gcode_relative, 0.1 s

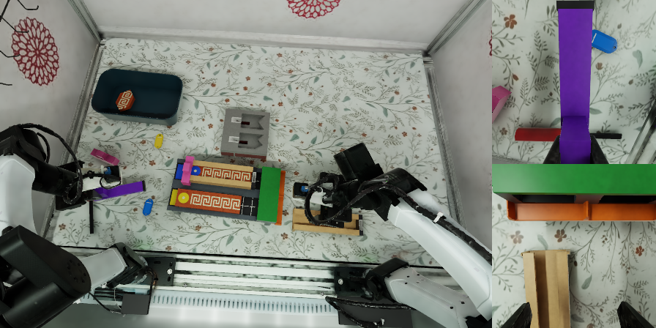R 185 -151 87, 4 36 -93, 100 -7 1, 77. L 177 408 103, 5 -20 -98, -96 -27 1, 20. Camera 25 37 800, 34 0 -94, 5 -100 2

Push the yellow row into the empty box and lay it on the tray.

T1 G91 G1 X-3.8 Y-6.1 Z-2.7 A-0.2 B0.0 C0.0 S77.7
T2 G91 G1 X0.0 Y0.0 Z0.0 A0.0 B0.0 C0.0 S3.9
